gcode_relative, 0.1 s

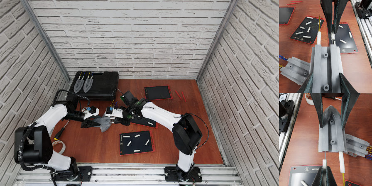R 247 77 167, -7 69 -72, 100 8 -2, 5. L 255 184 154, 5 -81 -58, -100 -7 1, 42. Camera -134 -58 910, 63 0 -78, 0 -100 1

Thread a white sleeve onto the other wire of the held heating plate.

T1 G91 G1 X0.0 Y2.8 Z-0.2 A0.0 B0.0 C0.0 S0.0
T2 G91 G1 X0.0 Y0.0 Z0.0 A0.0 B0.0 C0.0 S0.0
